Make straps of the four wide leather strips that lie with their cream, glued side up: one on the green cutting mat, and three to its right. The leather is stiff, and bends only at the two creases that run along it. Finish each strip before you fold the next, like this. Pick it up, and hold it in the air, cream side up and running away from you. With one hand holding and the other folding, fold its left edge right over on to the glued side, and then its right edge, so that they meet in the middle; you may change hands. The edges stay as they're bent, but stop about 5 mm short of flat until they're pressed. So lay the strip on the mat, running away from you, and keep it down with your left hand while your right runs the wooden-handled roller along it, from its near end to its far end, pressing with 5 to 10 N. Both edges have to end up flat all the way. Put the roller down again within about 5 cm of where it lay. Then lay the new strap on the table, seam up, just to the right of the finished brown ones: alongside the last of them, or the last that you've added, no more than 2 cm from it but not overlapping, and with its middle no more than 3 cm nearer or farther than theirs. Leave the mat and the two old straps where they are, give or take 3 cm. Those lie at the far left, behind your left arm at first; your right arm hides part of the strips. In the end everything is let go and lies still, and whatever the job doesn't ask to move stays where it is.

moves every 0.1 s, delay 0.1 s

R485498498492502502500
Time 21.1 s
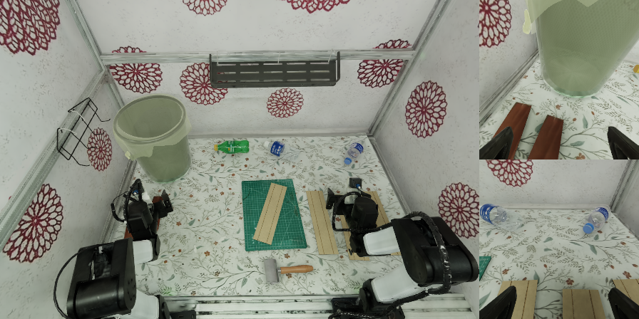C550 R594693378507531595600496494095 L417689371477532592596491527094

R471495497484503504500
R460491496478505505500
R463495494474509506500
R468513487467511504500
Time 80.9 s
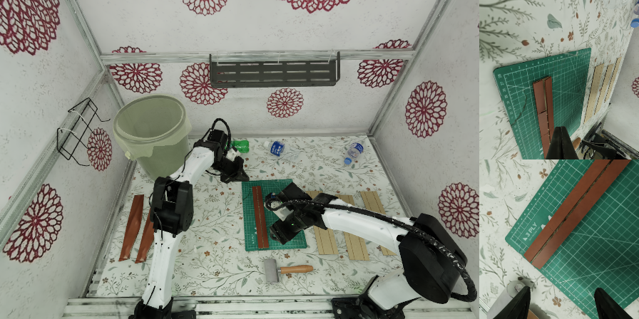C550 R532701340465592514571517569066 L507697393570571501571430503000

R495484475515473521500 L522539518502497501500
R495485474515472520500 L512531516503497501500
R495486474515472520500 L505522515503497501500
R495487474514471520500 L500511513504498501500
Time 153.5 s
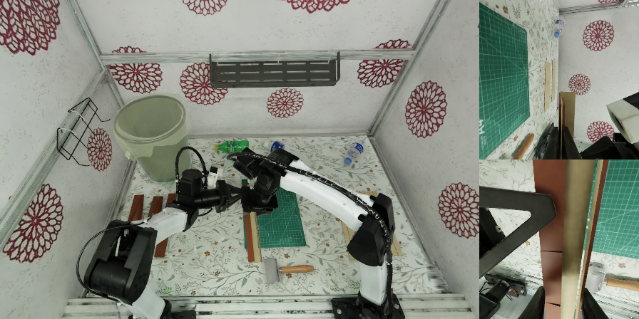C550 R507674345475597498597525507036 L503675364591524533525403502004

R494498500
R495499500
R495499499
R496499499
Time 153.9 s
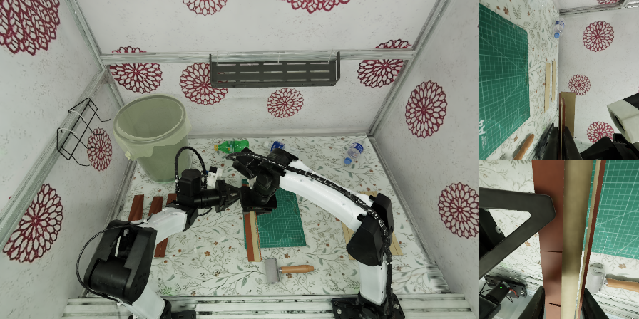C550 R507674345475597499597525507037 L502675364591524533525403502004

R496499499
R496499499
R496499499
R496499499
R496499499
R496499499
R496499500
R497499500
R499496500500499502526
R500492500500500502526
R505493500500500500513
R511495501
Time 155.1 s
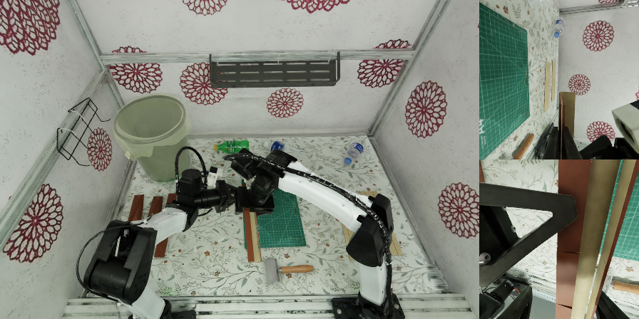C550 R504674345472596499596528508062 L503675364591524533525403502004

R511496501
R511496501
R511496501499501497500
R511496501
R511496501
R510498501
R509500500 L499502501
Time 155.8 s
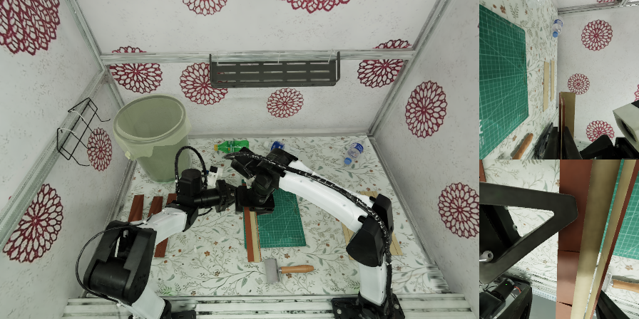C550 R504672344472596499596528508062 L503674363592523532524403501004

R508501500 L499502502
R507501500 L499502502
R507501500 L499502502
R505501501 L499502502
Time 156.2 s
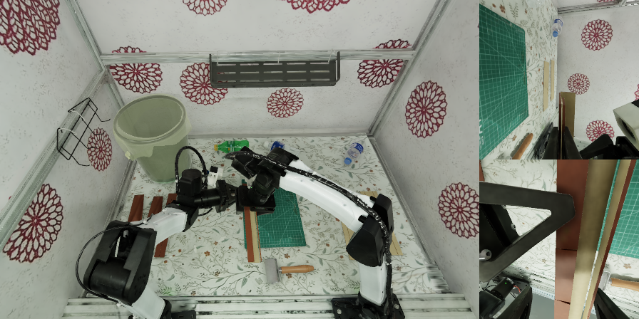C550 R505672344473596498596527508062 L503674363592523532524403501004

R504501501 L499502502
R502500501 L499502502
L499502502
L499502501
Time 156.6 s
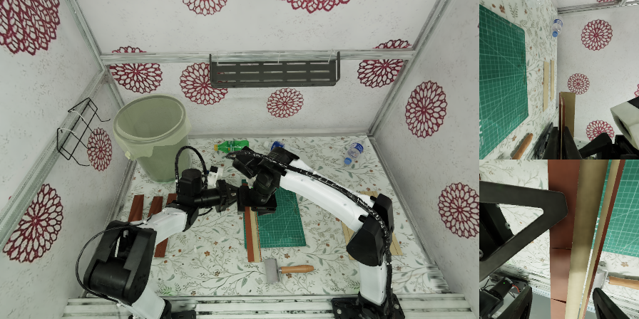C550 R506672344474596497596526508062 L503674363592523532524403501004

L499503501
L499503501
L499502501
L500502500
hold
